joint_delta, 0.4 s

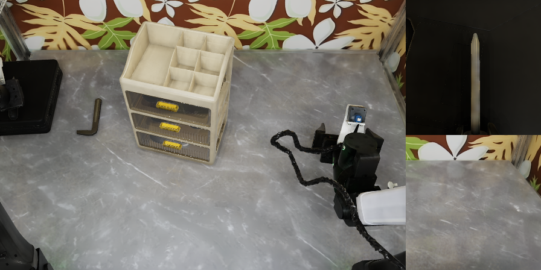R joints 3 83 14 51 18 0, 359 -328 103, 92 -25 -29, -23 -97 10, 95. L joints 25 117 82 -16 9 5, 486 501 74, 62 12 -77, 26 -97 6, 17. Camera -125 4 779, 57 0 -82, 0 -100 0

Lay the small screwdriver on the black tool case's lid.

L506510504516522510495
